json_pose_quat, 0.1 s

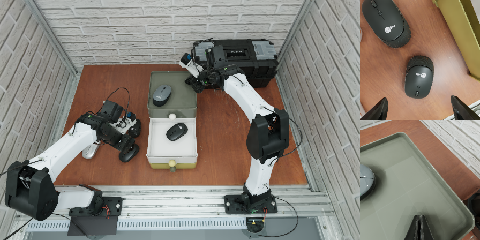R 455 -71 222, 43 62 -65, 84 -55 3, 0. L 231 201 100, 16 -16 -97, -53 -85 5, 80. Camera -141 -39 908, 51 1 -86, -1 -100 -2
{"right": {"position": [0.455, -0.071, 0.222], "rotation": [0.187, -0.797, -0.438, -0.372], "gripper": 0.000}, "left": {"position": [0.231, 0.201, 0.100], "rotation": [0.056, 0.956, -0.269, 0.099], "gripper": 0.080}}

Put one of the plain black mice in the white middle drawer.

{"right": {"position": [0.448, -0.065, 0.211], "rotation": [0.200, -0.801, -0.441, -0.352]}, "left": {"position": [0.227, 0.202, 0.097], "rotation": [0.056, 0.957, -0.269, 0.094]}}
